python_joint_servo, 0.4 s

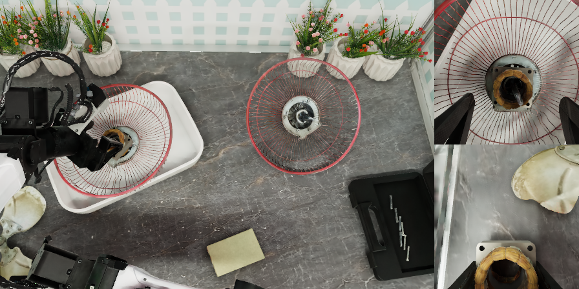R joints 73 143 118 -33 -12 -15, 147 279 32, -4 54 -84, 100 2 -4, 58. L joints -2 102 74 -27 28 29, 445 214 132, 47 -48 -74, -65 -75 7, 84. Camera 72 1 867, 43 -3 -90, -2 -100 2
right.servo_j([1.269, 2.488, 2.058, -0.584, -0.204, -0.258])
right.gripper.move(0.058)
left.servo_j([-0.041, 1.788, 1.293, -0.476, 0.496, 0.513])
left.gripper.move(0.084)

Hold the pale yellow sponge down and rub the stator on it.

right.servo_j([1.271, 2.490, 2.048, -0.550, -0.160, -0.253])
right.gripper.move(0.045)
left.gripper.move(0.083)
